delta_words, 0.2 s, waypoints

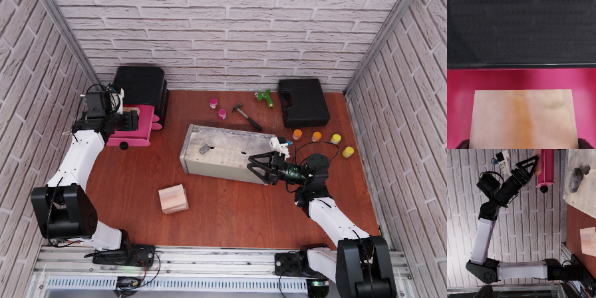R 95 724 347, -96 1 26, 0 100 -3, 47. L -344 773 550, 2 73 68, 100 0 -3, 72. Camera 961, 1 88 48, 100 -1 0

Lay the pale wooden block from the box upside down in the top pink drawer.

R right 0 tipaway 0 open 1 L down 21 away 8 tipaway 1 close 17
